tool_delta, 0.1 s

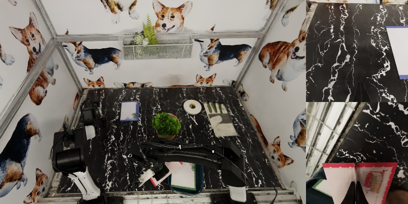R 11 789 236, 3 100 -1, -60 3 80, 2. L -316 832 564, -2 66 75, 100 -1 4, 0. Camera 894, 0 77 64, 100 1 0

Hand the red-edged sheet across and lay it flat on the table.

R487496492499502560498 L495511488498500502540
